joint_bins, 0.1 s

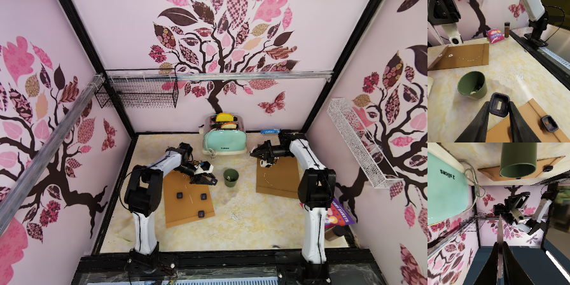R joints 4 137 124 -76 -80 92, 454 -106 212, -6 98 -17, -100 -6 1, 9. L joints -10 116 83 -57 64 92, 339 87 135, -16 -88 -45, -98 20 -4, 31. Camera -85 39 907, 65 5 -76, 8 -100 0

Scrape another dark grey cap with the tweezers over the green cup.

131 128 128 128 128 128 0 126 133 136 127 128 126 55
